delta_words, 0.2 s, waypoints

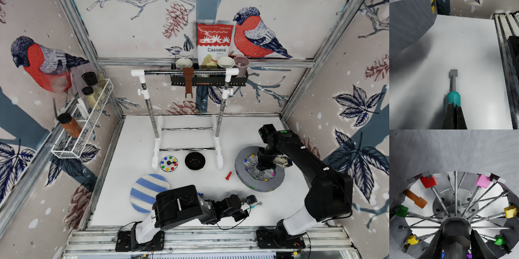R 341 763 395, -1 100 2, -14 2 -99, 32. L 273 861 230, 86 46 23, 25 0 -97, 0. Camera 894, 1 77 63, 100 -1 0

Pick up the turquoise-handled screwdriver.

R right 0 close 32 L right 1 up 6 tipaway 0
